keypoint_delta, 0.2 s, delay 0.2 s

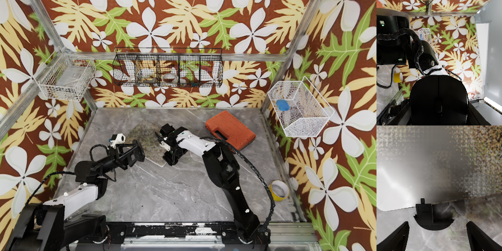R -68 856 463, -12 99 8, 66 2 75, 74. L -195 607 369, 90 -23 38, -20 -97 -11, 57. Camera 882, 1 78 63, 100 -1 0

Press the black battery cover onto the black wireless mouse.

R497508498501501492506501500 L500500500505526503495474497
